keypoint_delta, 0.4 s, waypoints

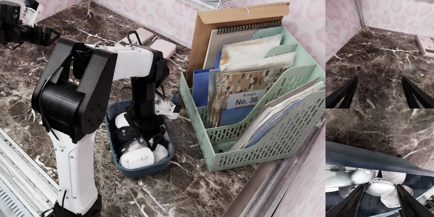R -43 639 444, 0 97 -23, 55 -19 -81, 68. L -434 616 919, 42 48 77, 89 -7 -44, 89. Camera 691, 1 75 66, 100 -1 0

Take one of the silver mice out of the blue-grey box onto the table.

R502492504513497478489504515 L500500500
